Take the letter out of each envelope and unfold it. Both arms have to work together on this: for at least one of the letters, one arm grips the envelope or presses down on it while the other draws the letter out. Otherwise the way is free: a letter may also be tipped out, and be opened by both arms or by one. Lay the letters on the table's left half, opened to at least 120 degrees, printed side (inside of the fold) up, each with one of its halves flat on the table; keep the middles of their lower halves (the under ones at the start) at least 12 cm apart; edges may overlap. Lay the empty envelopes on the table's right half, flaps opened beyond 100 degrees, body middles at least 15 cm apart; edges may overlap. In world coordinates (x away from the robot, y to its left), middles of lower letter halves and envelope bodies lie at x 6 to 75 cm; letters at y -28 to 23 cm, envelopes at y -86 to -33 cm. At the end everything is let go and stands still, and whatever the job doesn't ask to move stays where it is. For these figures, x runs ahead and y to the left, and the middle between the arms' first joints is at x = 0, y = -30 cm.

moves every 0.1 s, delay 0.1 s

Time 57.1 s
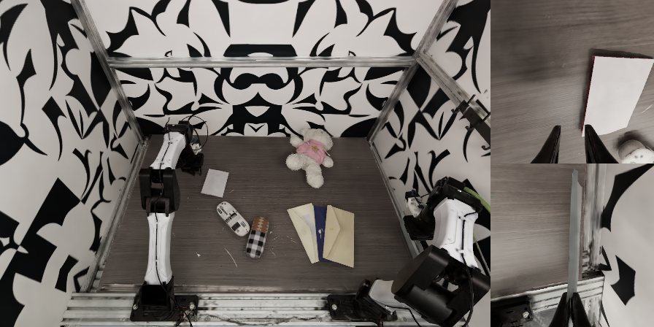C551 R640687331529596500596471501001 L452709409517598501598483491021

R492525499500502477500
R496514500502505482500
R492512500504506484500
R486513499504507485500
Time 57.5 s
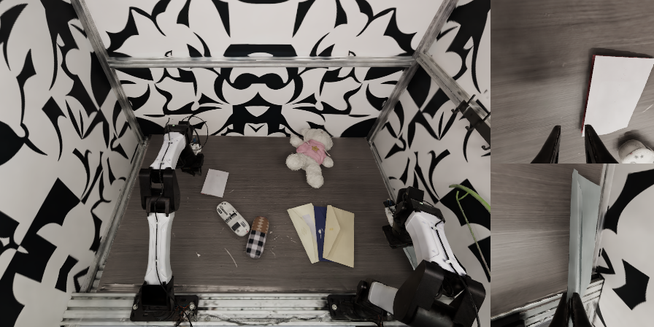C551 R634697330545589498589455507001 L452710408517598501598483491021

R485513497503505487500 L500498502
R487518495502506489500 L500498502
R491519495503507489500 L500498502
R492519495502506490500 L500498502
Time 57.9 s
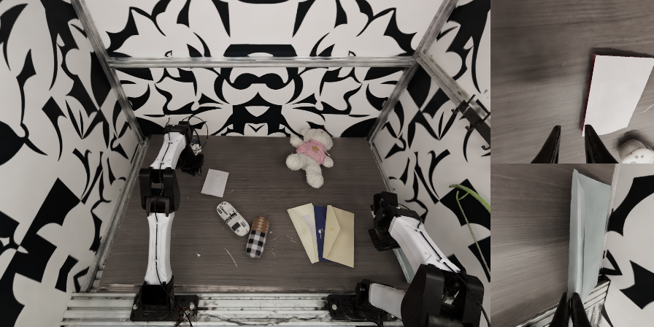C551 R627704331553585500585447506001 L452710408517598501598483491021

R495518495502506491500 L500498502
R499514496503506492500 L500498502
R500513497503505492500 L500498502
R501511497502504493500 L500498502
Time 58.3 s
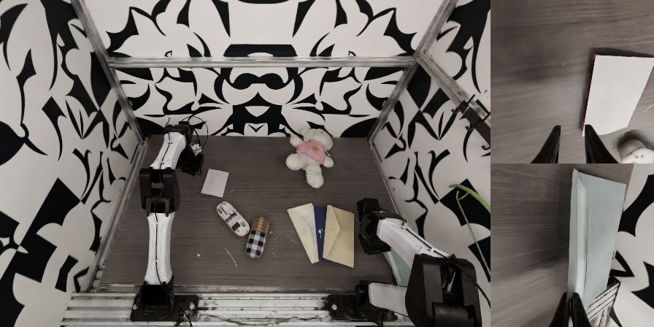C551 R623711331557582500582443504001 L452710408517598501598483491021

R502506497501503493500 L500498502
R503504497501503494500 L500498502
R504504496501503495500
R504506495500502496500
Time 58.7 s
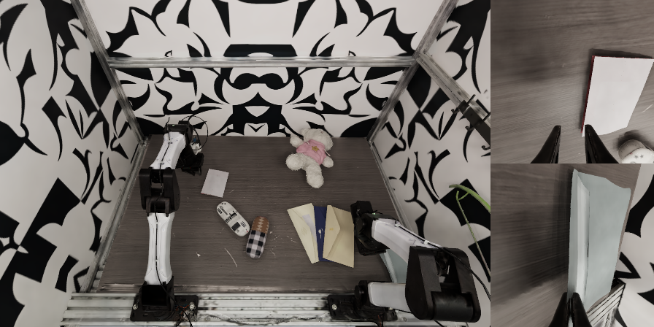C551 R622714331559581500581441502001 L452709409517598501598483491021

R504506494499502496500
R503506495499501496500
R502505493498501496500
R501504492498501498500
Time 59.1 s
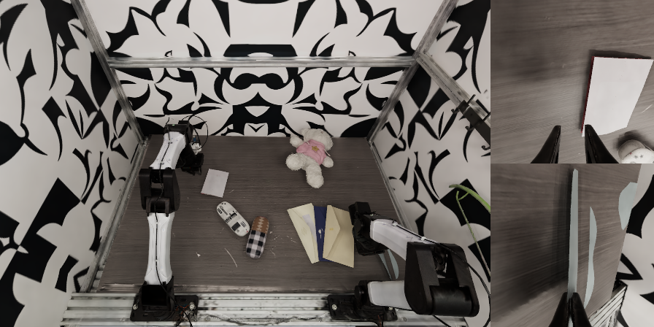C551 R623716332561579501579439500000 L452709409517598502598483491021

R501504492498502499500
R500504492
R500504492
R500504492
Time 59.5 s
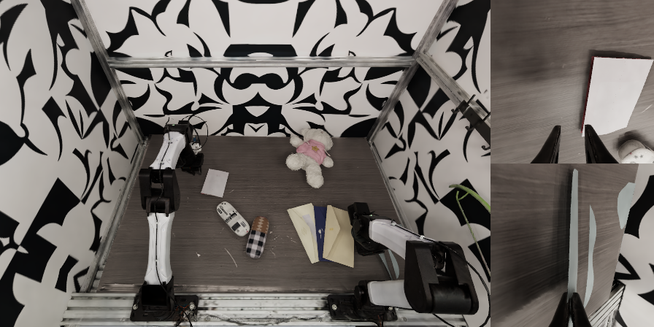C551 R623716332562578501578438500000 L452709409517598502598483491021

R500504492
R499503493
R499503493
R499503493
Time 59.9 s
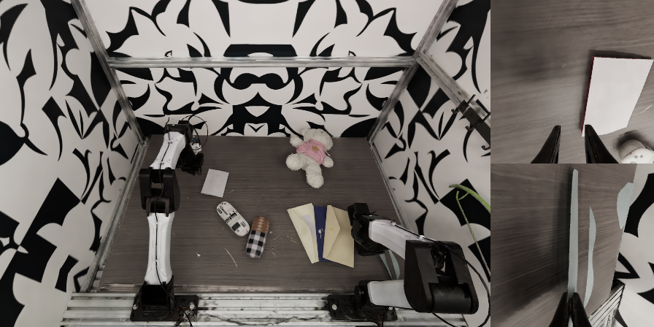C551 R623716331563578501578437500000 L452709409517598502598483491021

R499503493
R499503494
R499503495
R498502495
R498502495
R498502495498500502514 L500501499499500500479
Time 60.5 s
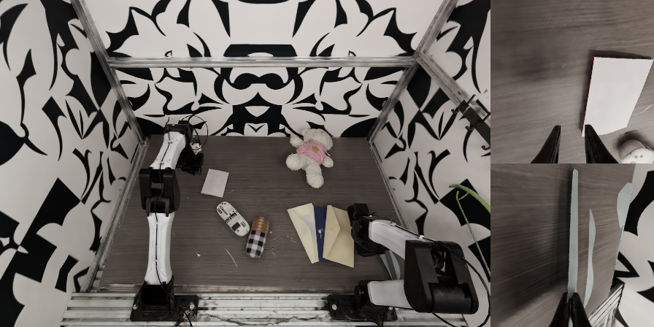C551 R624716331564577500577436499000 L452709409517598502598483491021

R498502495498500502514 L500501499499500500479
R499501496498500501511 L500501499499500500493
R502496503 L500501498
R504495505 L500501498
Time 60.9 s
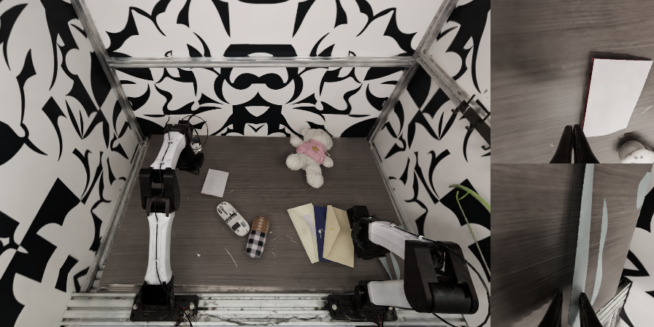C551 R622719328560580498580440501014 L452709409517598502598483490000

R504494505
R498486506501499497500
R492478506501499497500
R482469506502500499500
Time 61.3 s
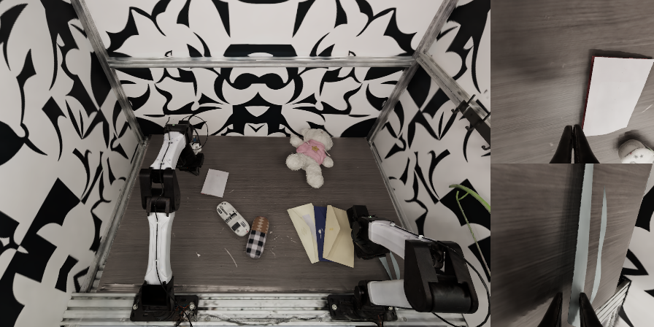C551 R622717329560580497580440502014 L452709409517598501598483491000

R476464503502501501500
R481472498
R479475499499503504500
R475478501498504507500
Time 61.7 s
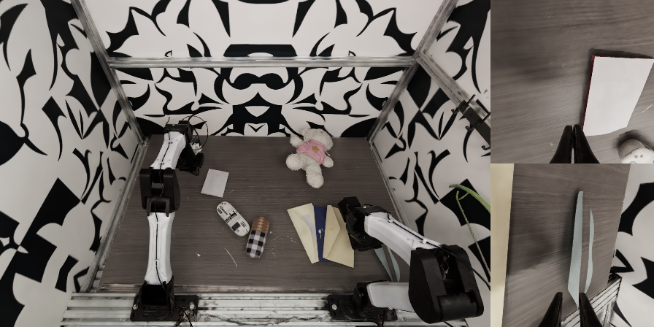C551 R615708333560580502580440501014 L452709409517598501598483491000

R469474509499504509500
R465478513500504510500
R464483512499504510500
R463487512498504510500
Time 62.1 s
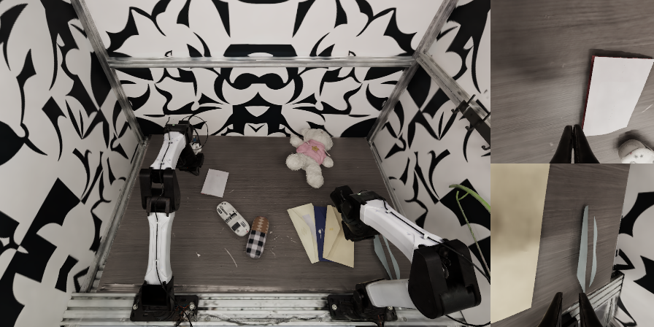C551 R606700338554584502584446498014 L452709409517598501598483491000

R461491513498504513500
R459495514499504516500
R462499512500504516500
R460500513500504517500
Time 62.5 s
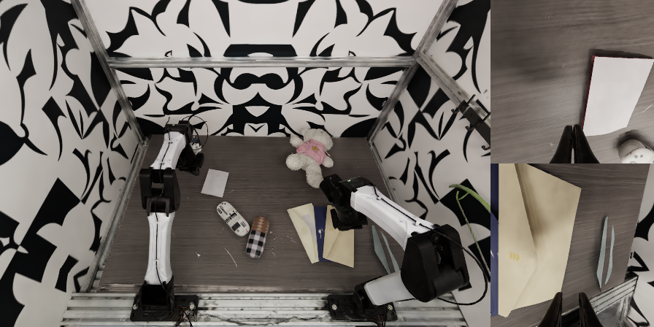C551 R594697345543590502590457496014 L452709409517598501598483491000

R457501516500504518500
R457500517501503518500
R455500519502503519500 L502506499500502500500
R454500520502503520500 L505511499499504500500
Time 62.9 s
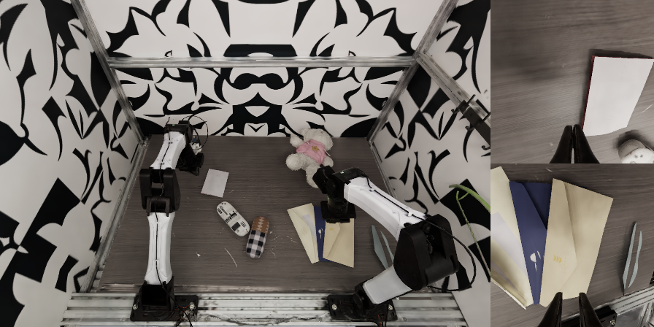C551 R584697350529596501596471492014 L452709409517598501598483491000

R453500523503503520500 L506516499498506500500
R451500525504503520500 L506521499497506501500
R450500526504503520500 L507522499498506501500
R450499526504503520500 L507517500499505500500
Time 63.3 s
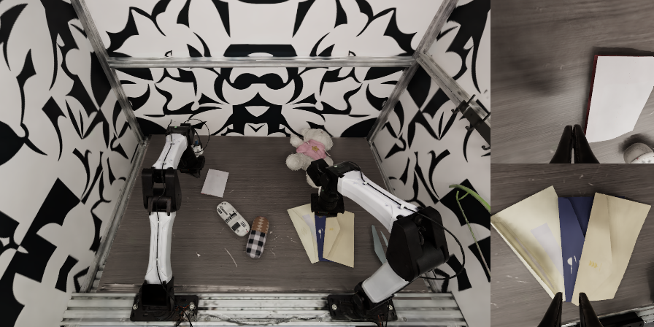C551 R572697356512599502599488489014 L453714408517598497598482487000

R450499527504503521500 L504513501501503500500
R449498527505502521500 L502514501
R449498527505502521500 L501515499
R448497528505502521500 L502513500
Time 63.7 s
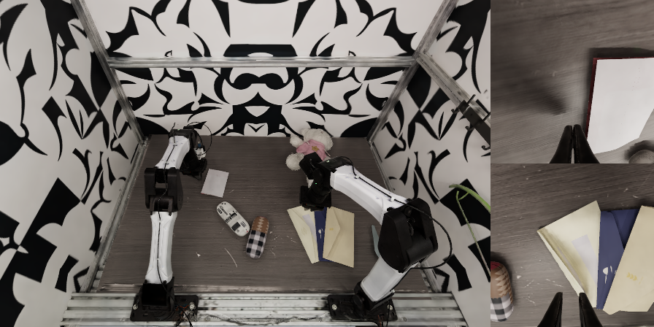C551 R560698363496600504599505485014 L454718408517598496597482485000

R447497529505502521500 L502513500
R449496529505502521500 L502511501
R448497529505502521500 L502510501
R447497529506502521500 L502510500
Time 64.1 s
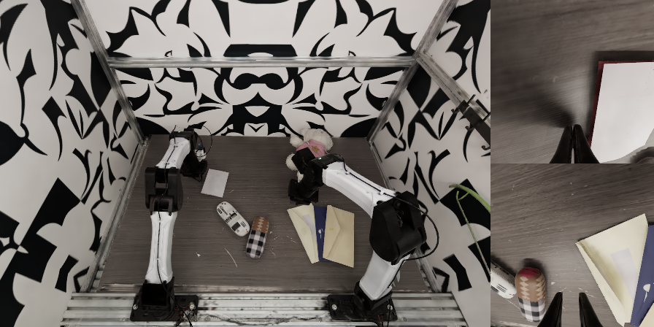C551 R548699369480598507596521482014 L454720408517598497597483485000

R448497528506502521500 L502510499
R446497529506502521500 L502509498
R446496531506502522500 L502507498
R446496532507501521500 L502507498
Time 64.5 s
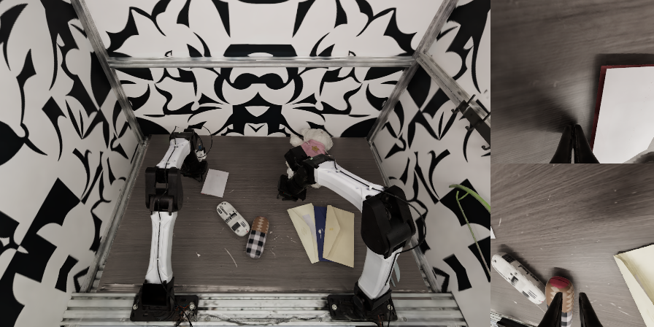C551 R536701375466593510591536479014 L454721409517598497597483484000

R446497531507501522500 L502506497
R445496531507501522500 L501504498
R447495530507501522500 L501504498
R446495531507501521500 L501504498
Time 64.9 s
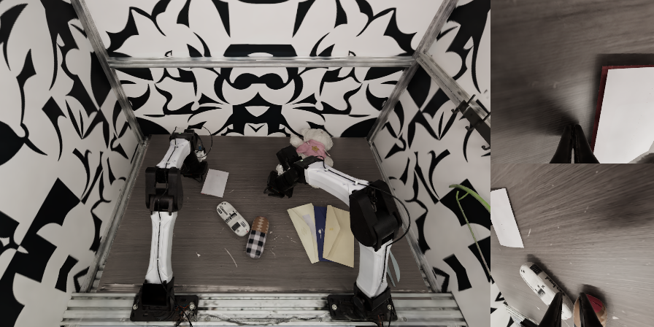C551 R524704382452587513584550477014 L454722409517598497597483484000

R445494531507501520500 L501504498
R446494531508500519500 L501504498
R447495530507500516500 L501504498
R448497530507499514500 L501504498
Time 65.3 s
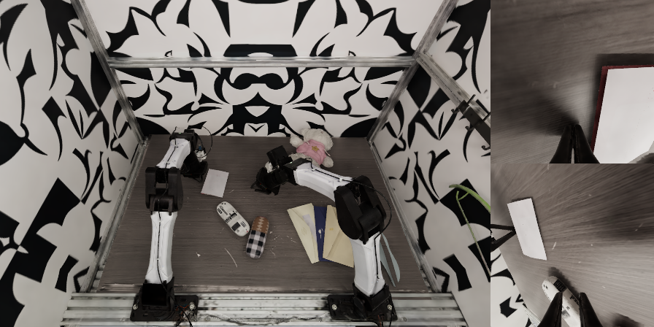C551 R511707390441579517575561475014 L454722409517598497597483484000

R448498530507499513500 L501504498
R459497522506499511500 L501504498
R461502520505499510500 L501504498
R461504519505499510500 L501504498
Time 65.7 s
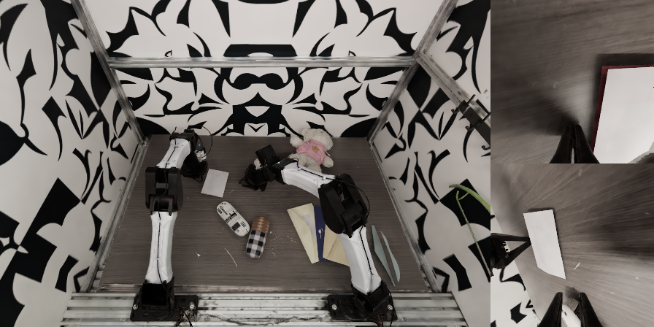C551 R500710397436574519570567476014 L454722409517598497597483484000

R460505520505499511500 L501504498
R467509513505498509500 L501504498
R474509509505498508500 L501504498
R479506508505498508500 L501504498
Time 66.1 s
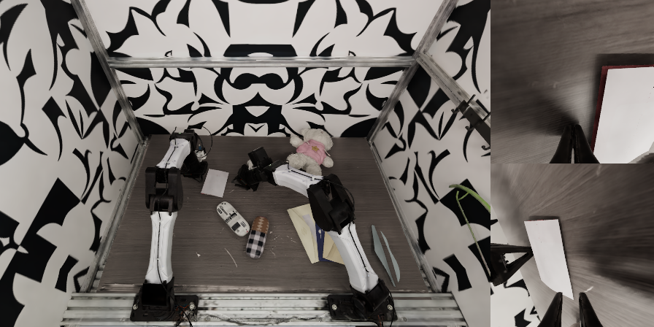C551 R492716401433572520567570475014 L454722409517598497597483484000

R482499508506498507500 L501504498
R483498507506497507500 L501504498
R483497506506497506500 L501504498
R484500505506497506500 L501504498
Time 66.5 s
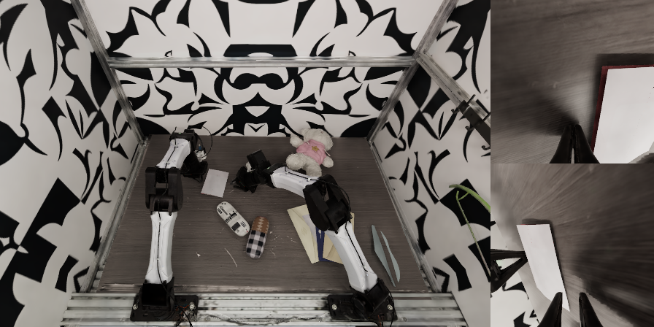C551 R491720402432571521566571474014 L454722409517598497597483484000

R485502504505497506500 L501504498
R486502504505497505500 L501504498
R486503503505497505500 L501504498
R487504502504497505500 L501504498
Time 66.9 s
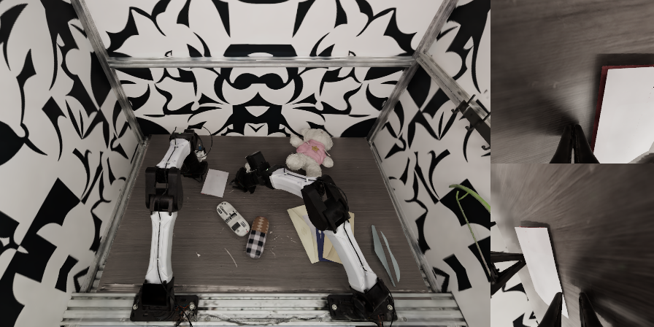C551 R490721402432570522565572475014 L454722409517598497597483484000

R488502502504497504500 L501504498
R489502501504497504500 L501504498
R489502500503497503500 L501504498
R490502500503497503500 L501504498
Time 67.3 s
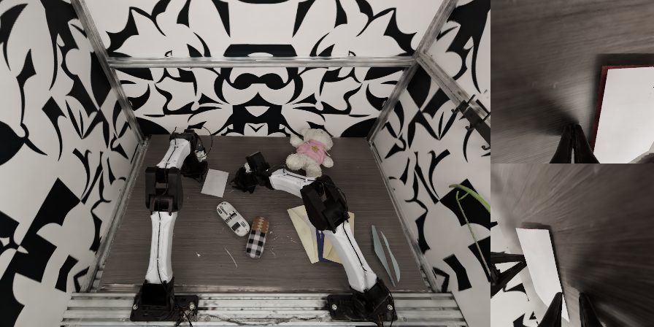C551 R489722403431569522564573476014 L454722409517598497597483484000

R490502500503497503500 L501504498
R490502500503497503500 L501504498
R491502499503497503500 L501504498
R494502499502498502500 L501504498
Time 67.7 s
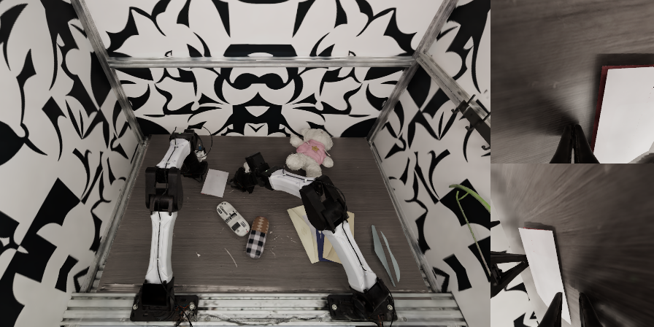C551 R487722403429567523563574478014 L454722409517598497597483484000

R497502499 L501504498
R500502499 L501504498
R501502499 L501504498
R501502499 L501504498
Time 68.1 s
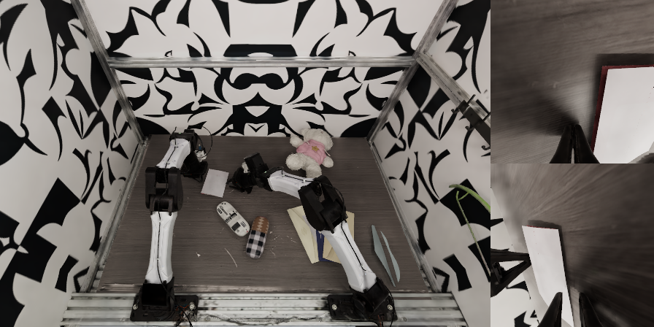C551 R486722403428565523562576480014 L454722409517598497597483484000

R501502499 L501504498
R501502499 L501504498
R502502499 L501504498
R501502499 L501504498
R501502499 L501504498
R501502499 L501504498
R501502499 L501504498
R501502499 L502504498
R501502499 L501504498
R501502499 L501504498
R501502499 L501504498
R501502499 L501504498
R501502499 L501504498
R502505498499500499486 L502501498
R503508498499500499486 L503498498
R502506499 L506497497
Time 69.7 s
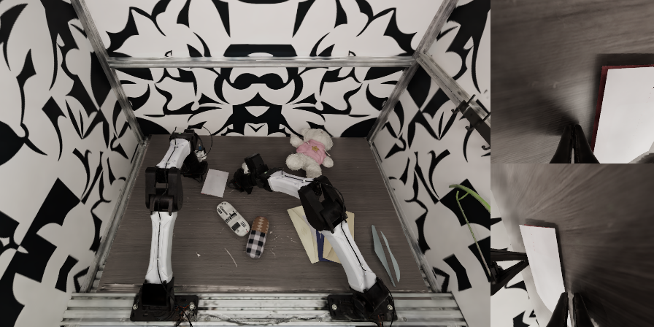C551 R486723403428566522562575480002 L454722409517598497597483484000

R501504500 L509497497
R501504500 L517497496
R502504500 L524497494
R502504500 L527497494
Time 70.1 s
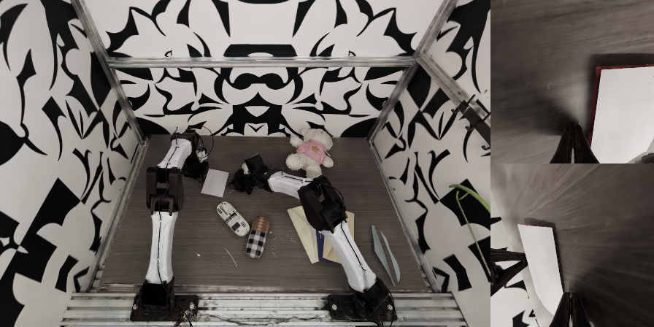C551 R486723403428565522562576480000 L456722408517599497597483483000

R502504500 L527497493
R502504500 L519497495
R502504500 L512497496499498497500
R502504500 L508496496498499488500
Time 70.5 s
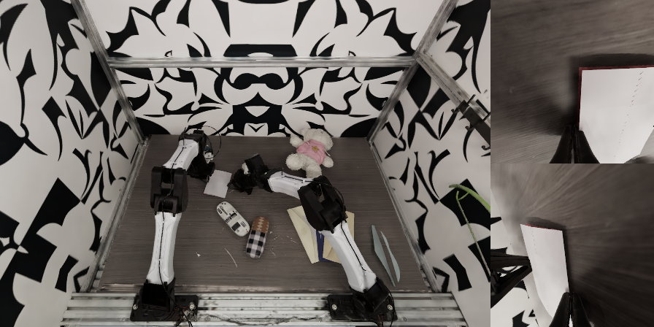C551 R486723403428565522562576480000 L461722408515599497597485482000

R502504500 L506496497498499480500
R501504500 L501494497498500473500
R501504500 L498493498498501470500
R501504500 L494491499498502470500
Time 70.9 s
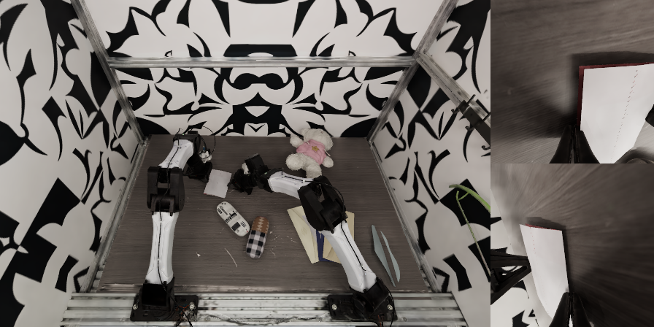C551 R486723403428565522562576480000 L461722407530595496594470483000

R501504500 L492491500498502470500
R501503499 L494489500499502470500
R501503499 L497488498499502470500
R501504499 L502490496499502477500
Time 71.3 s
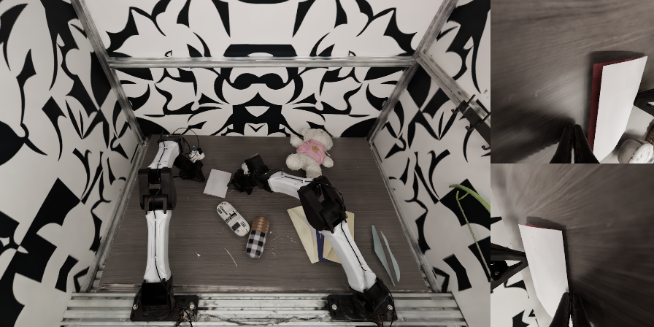C551 R486723403427565522562576481000 L457722409555584495582445484000

R501504499 L505492496499502485500
R501503499 L508493495499501492500
R501503499 L508495496498501495500
R502503499 L516495495497500497500
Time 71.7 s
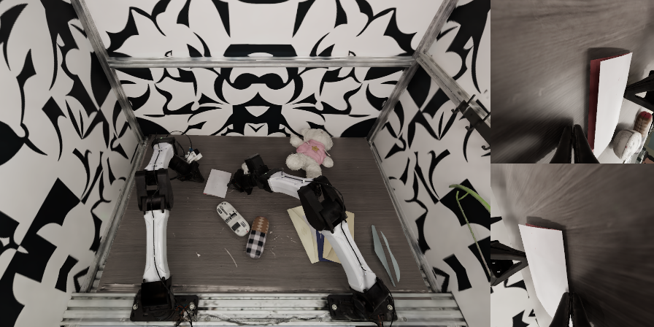C551 R486723403427565522562576481000 L456722408565576494574435483000

R502503499 L524495494496500498500
R501503499 L534496493495499500500
R501503499 L538496493495499504500
R502502499 L537497495497499507500
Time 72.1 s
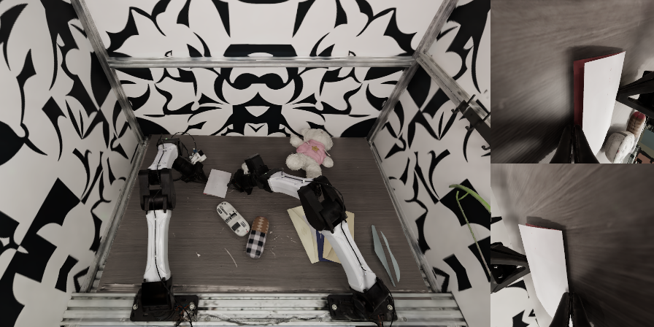C551 R486723403427565522562576481000 L462722407566575491573434485000

R501501499 L541497494497500507500
R501489498 L545498493498501506500
R501478498 L542499493499502507500
R507466498 L521500497500499509500
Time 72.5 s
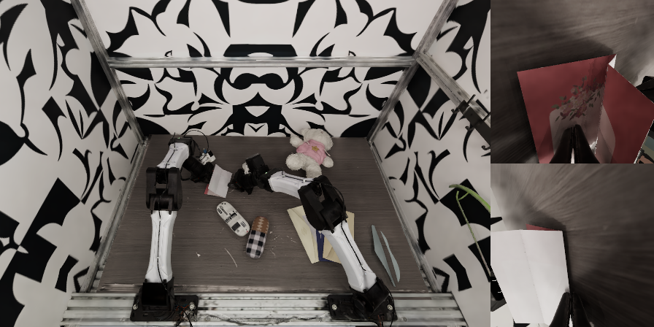C551 R486723403427565522562576480000 L473721404561578489577438485000

R514457497 L503501502501497511500
R514456497 L494500504501496510500
R516452499503500502500 L492500504502497509500
R517448505506500504500 L491501504502497509500
